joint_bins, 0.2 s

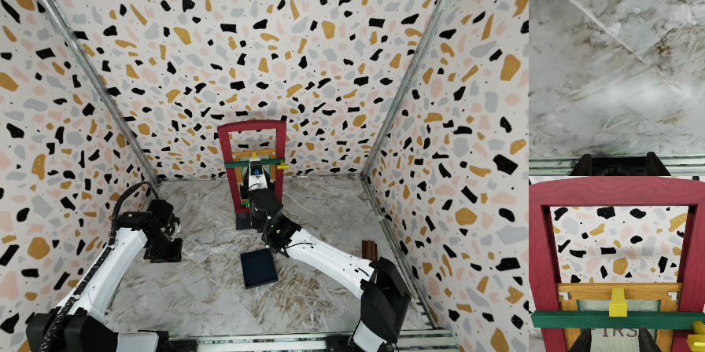R joints 48 100 82 26 42 -6, 425 2 400, 99 10 12, 10 -99 0, 35. L joints -4 83 74 -80 -1 -2, 241 293 165, 2 0 -100, -2 -100 0, 40. Camera -43 -27 865, 68 0 -73, -2 -100 -2

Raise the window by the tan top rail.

129 129 129 127 130 129 98 127 128 127 129 127 128 111
